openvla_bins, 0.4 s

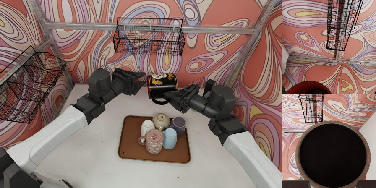R 98 9 581, -72 -44 54, 8 72 69, 16. L 9 -64 611, 62 -51 60, 0 -76 -65, 40. Camera 790, -1 -69 -72

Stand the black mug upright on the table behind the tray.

128 128 128 128 128 128 0 139 126 130 128 129 128 137
